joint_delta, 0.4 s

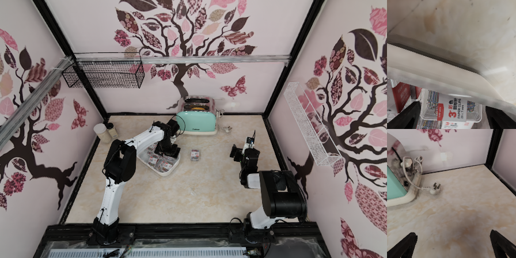R joints -1 89 22 46 6 8, 391 -327 111, 93 -12 -35, -16 -98 -8, 93. L joints -29 131 107 -66 1 -13, 381 83 50, 1 -1 -100, -28 -96 1, 79. Camera -129 -60 899, 64 0 -77, -1 -100 -1

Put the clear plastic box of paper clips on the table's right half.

L500506496502500501501
